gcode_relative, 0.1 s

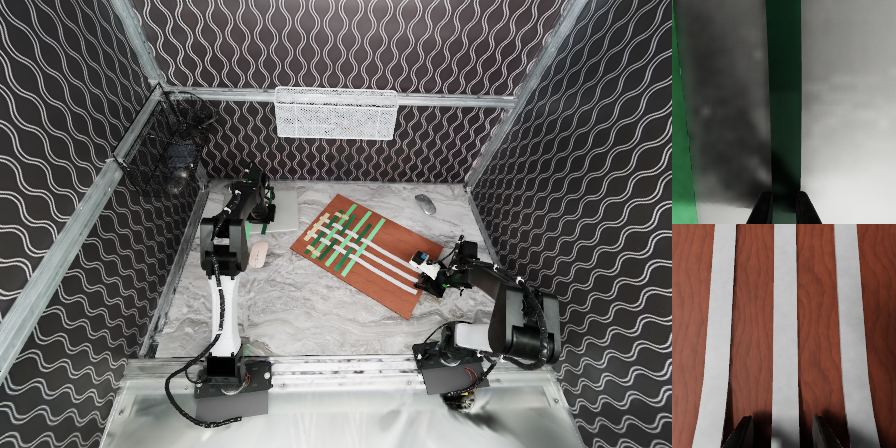R 226 -285 25, 36 44 -82, 76 -65 -1, 34. L 522 237 29, 25 -4 -97, -14 -99 0, 14. Camera -142 83 885, 59 -11 -80, -12 -99 4

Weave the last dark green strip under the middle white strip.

T1 G91 G1 X0.0 Y0.0 Z0.0 A0.0 B0.0 C0.0 S9.0
T2 G91 G1 X-0.7 Y-0.5 Z9.0 A-0.2 B-1.6 C0.0 S0.0
